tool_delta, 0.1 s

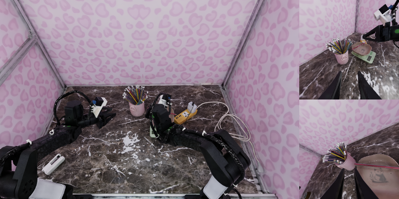R 8 699 547, -20 33 92, 86 51 0, 23. L -200 692 502, 77 31 56, 59 0 -81, 38. Camera 886, -1 76 64, 100 2 0

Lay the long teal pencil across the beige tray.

R508468501519513479501 L500500500500500500501
